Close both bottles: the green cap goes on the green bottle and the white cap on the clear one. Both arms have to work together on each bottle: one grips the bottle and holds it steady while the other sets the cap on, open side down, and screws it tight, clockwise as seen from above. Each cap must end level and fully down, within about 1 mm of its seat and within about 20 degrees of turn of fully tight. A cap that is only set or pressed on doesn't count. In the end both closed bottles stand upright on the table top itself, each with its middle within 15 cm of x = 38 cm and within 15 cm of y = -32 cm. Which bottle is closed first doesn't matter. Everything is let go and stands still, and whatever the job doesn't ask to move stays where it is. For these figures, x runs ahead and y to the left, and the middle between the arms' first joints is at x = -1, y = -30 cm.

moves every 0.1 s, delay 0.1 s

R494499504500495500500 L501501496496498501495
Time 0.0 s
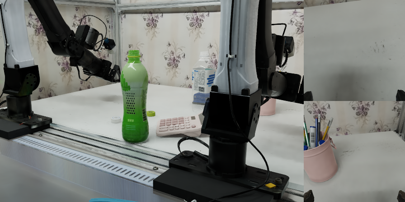C513 R589539451561521577577507437091 L464546544545550574580514442091

R488499509500490499500 L501502492492496501495
R477498515501483498500 L501502485485492502486
R469496520501478497500 L503498479482490501489
R464495522501474497500 L502499472479488502480
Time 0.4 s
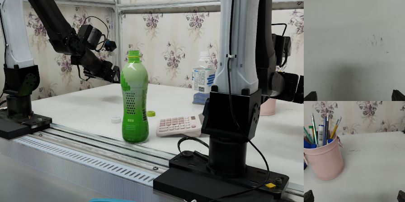C513 R586539453554521582582507444091 L465547541542557570581510443079

R460494524502471496500 L498506465476487504485
R457493525503470496500 L494513457474486506486
R455492527503469496500 L493514453473485507494
R457488528505470495500 L492513451474484508500
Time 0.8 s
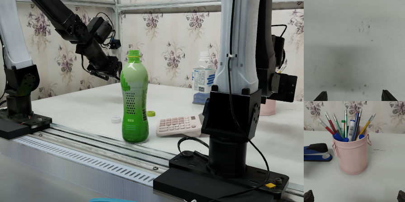C513 R574540459529521593595508469091 L469548529535574558586499449056

R460485528506471495500 L492511451476484508500
R469488521505477495500 L489509462482486507500
R471489519505478496500 L489509462483486507500
R470489518505478496500 L491509460483486508500
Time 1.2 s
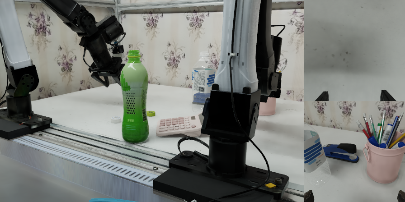C513 R567539465509518598599507489091 L470550517527585546590494457056

R473490517505480496500 L495505464485488507500
R472490517505479496500 L496506461484488507500
R472491516505478496500 L494507459483487508500
R474491515505479496500 L495507458484488507500
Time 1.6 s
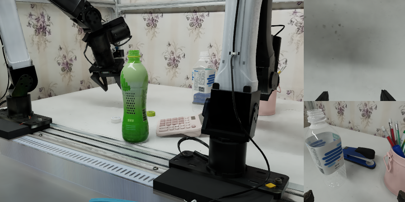C513 R560537470492515598600506507091 L471552506520592535594493466056

R476493512505481497500 L497505456483487507500
R478494510504483497500 L496505454483486508500
R480495509504485498500 L497503456484487508500
R485495507503489498500 L496503456484487508500
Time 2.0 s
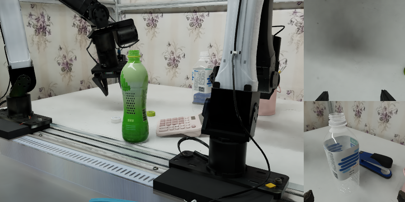C513 R555536474476513596597504523091 L474553493514596523596492475056

R489496504502493498500 L494503459485487509500
R492497502502495498500 L493502463487488509500
R494497503502496498500 L492502468489490509500
R495497503502497498500 L491501477492491507500
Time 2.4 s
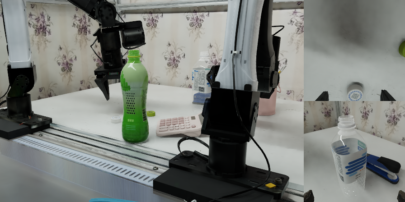C513 R553536474471512595596504529091 L476554482509599511599493484056

R495497503502497498500 L491500481493493507500
R497498502 L491500483494494507500
R498499502 L492499484494495507500
L491500485495495507500
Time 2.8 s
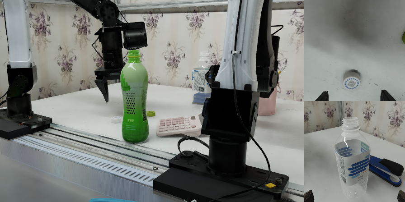C513 R552535475469511594595502531091 L476554476507600505599494490056

L491500487496496507500
L491500487496496507500
L491500487496496507500
L491499490497497507500
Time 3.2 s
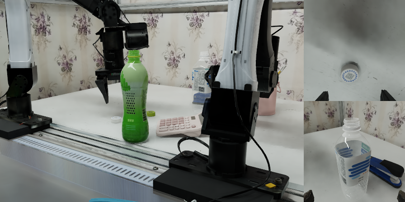C513 R552535475469510594595501532091 L477554473505600502600495494056

L490499493497498507500
L490499495498498506500
L490499496499499506500
L489500497499499506500
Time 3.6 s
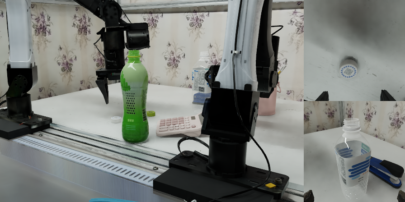C513 R552535475469510594595501532091 L477554471505600500600495495056

L489500497499499506500
L491500498499499505500
L493500498499500504500
L496500499
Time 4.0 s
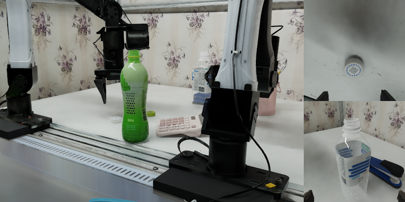C513 R552535475469510594595501532091 L475554471501600500600499496056

L498500499
hold
hold
hold
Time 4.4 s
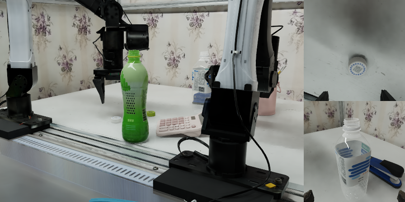C513 R552535475469510594595501532091 L474554470499600499600501496056

hold
R498503506500499501500 L502505501
R496506512501497501500 L502510500
R492510522502494502500 L503517500501500499494
R489511528503492502500 L504523500501500499494
R486510532504490502500 L502526500501500499494
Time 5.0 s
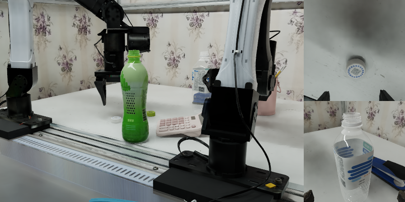C513 R550539480465510593594502535091 L475556470499600499600501496052

R484507532504490502500 L502525501
R484505529504491502500 L503520502
R486503524503493502500 L503515502
R488503519502494502500 L502513502
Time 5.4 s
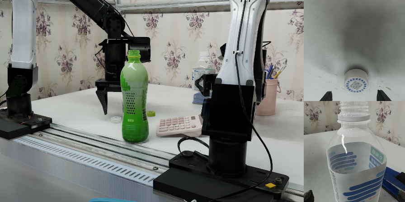C513 R546542491456506589590501544091 L475563470498600499600502495048

R493502511501496502500 L500510501
R494502509500497502500 L499509501
R494502507499498503500 L498508501
R493503508499498503500 L498508501
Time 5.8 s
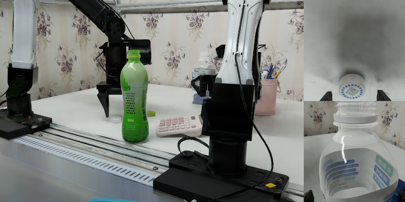C513 R543543496452504588588500548091 L476564470500600499600500495048

R494503507499498502500 L497508501
R497503504 L497507501
R500502501 L496506501
R501503499 L496506501
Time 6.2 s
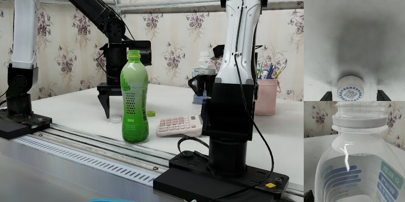C513 R541543499450503587587500550091 L476565470500600499600500495048

R501503499 L496505501
R501503499 L497504501
R501503499 L499502501
R501503499498500502494 L500501501501500500494
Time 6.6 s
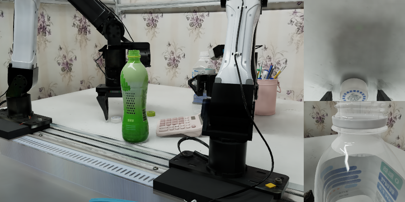C513 R541543499450503587587500550091 L476566470500600499600500496048

R501503499498500502494 L500501501501500500494
R500503499499500501488 L499500501500500500488
R501502499499500501488 L499500501500500500488
R501501499500500500488 L499500501500500500488
